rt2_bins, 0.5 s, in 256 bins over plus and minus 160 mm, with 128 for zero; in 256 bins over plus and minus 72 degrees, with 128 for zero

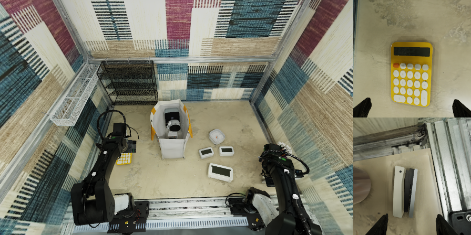R 101 -431 93, -5 -51 -86, -98 17 -5, 56. L 292 358 111, 38 22 -90, 10 -97 -20, 92. Camera -117 61 883, 63 -1 -78, -3 -100 -1

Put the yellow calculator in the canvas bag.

0 128 128 128 128 128 128 102 128 130 126 128 129 127 1
